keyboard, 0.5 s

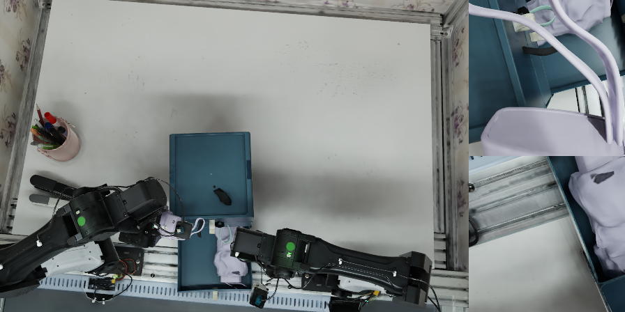R 82 1280 109, -7 99 7, -93 -9 36, 62. L -155 1172 167, 38 92 5, -23 14 -96, 48. Camera 1455, 0 97 26, 100 0 0

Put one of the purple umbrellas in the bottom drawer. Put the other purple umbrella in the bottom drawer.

R> d16 r18 w15 e20 j4 L> d24 f1 s59 k1 e20 j1 x45
